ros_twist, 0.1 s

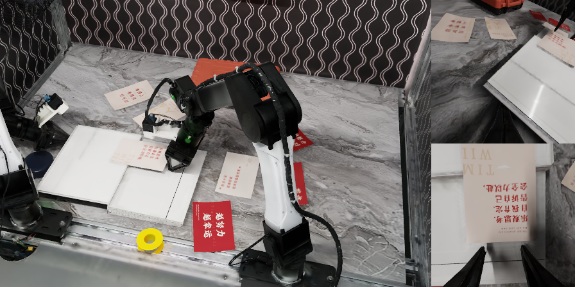R 246 17 45, -1 40 -92, 100 -3 -2, 55. L 269 333 24, 41 -72 -56, -78 -60 20, 0. Camera -569 -286 938, 70 17 -70, 23 -97 0

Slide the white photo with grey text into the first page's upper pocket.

right_twist: {linear: {x: 0.004, y: 0.020, z: 0.003}, angular: {x: 0.00, y: 0.00, z: 0.00}}
right_gripper: {position: 0.056}
left_twist: {linear: {x: 0.000, y: 0.000, z: 0.000}, angular: {x: 0.00, y: 0.00, z: 0.00}}
left_gripper: {position: 0.000}
